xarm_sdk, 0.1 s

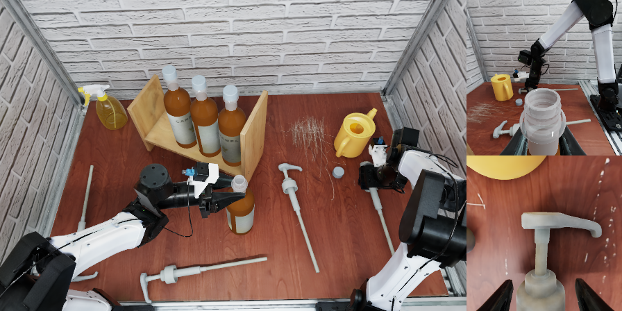R 363 -427 28, 24 0 -97, -1 -100 0, 62. L 252 -19 248, 8 -100 -1, -100 -8 0, 29. Camera -49 -22 892, 52 2 -86, -2 -100 -3
right.set_servo_cartesian([363.0, -427.4, 28.1, -179.7, -14.1, -0.8])
right.set_gripper_position(597)
left.set_servo_cartesian([251.6, -18.5, 247.6, -175.8, -89.6, -89.6])
left.set_gripper_position(276)

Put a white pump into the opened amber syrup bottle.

right.set_servo_cartesian([361.0, -427.5, 24.5, -179.9, -13.3, -1.3])
right.set_gripper_position(558)
left.set_servo_cartesian([251.8, -18.6, 247.6, -168.8, -89.5, -96.5])
left.set_gripper_position(0)
